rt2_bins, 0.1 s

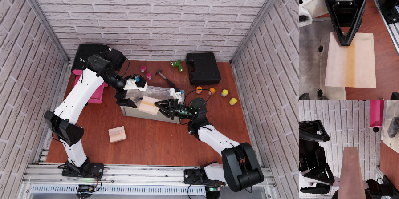R 274 -50 235, 20 98 -1, -2 -1 -100, 20. L 286 42 281, -14 -67 -72, -98 20 1, 87. Camera -94 -28 961, 48 2 -88, 6 -100 1

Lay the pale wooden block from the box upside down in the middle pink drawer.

0 128 128 129 129 126 128 239 126 120 125 126 127 126 0
